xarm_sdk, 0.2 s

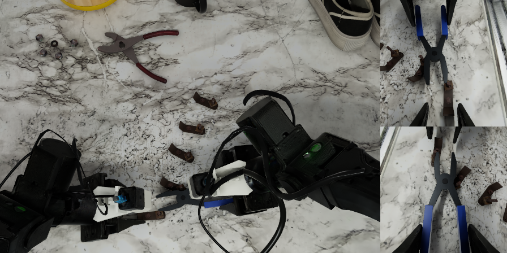R 186 -33 47, -4 57 -82, 97 22 11, 57. L 153 113 34, 10 -76 -65, -99 -8 -7, 35. Camera -1 9 858, 35 2 -94, 1 -100 -1
right.set_servo_cartesian([186.4, -32.9, 47.0, 172.4, -34.1, 107.0])
right.set_gripper_position(536)
left.set_servo_cartesian([152.8, 113.2, 34.1, -174.1, -49.5, -90.2])
left.set_gripper_position(332)

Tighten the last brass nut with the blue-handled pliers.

right.set_servo_cartesian([179.3, -23.0, 50.4, 175.4, -38.0, 107.4])
right.set_gripper_position(503)
left.set_servo_cartesian([151.5, 112.3, 30.9, -173.8, -49.7, -90.1])
left.set_gripper_position(337)
